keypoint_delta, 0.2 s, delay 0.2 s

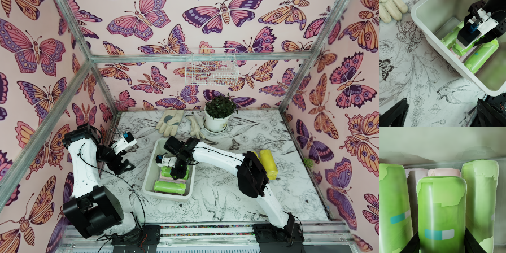R -74 813 367, -32 95 -5, 17 10 98, 41. L -270 669 362, 47 86 23, 60 -12 -79, 90. Camera 883, -1 77 63, 100 1 0

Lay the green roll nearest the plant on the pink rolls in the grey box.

R492502491497499518488495478 L500500500503499497497500504
